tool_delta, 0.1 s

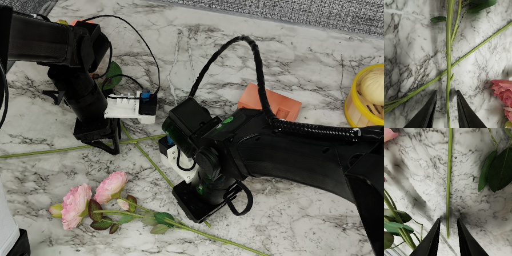R 9 696 344, -20 98 7, 76 11 63, 30. L -150 695 484, 29 95 -10, 3 -11 -99, 32. Camera 711, 0 80 60, 100 0 0

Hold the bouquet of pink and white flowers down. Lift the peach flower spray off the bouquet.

R500499509500501499497 L497504510499500499495
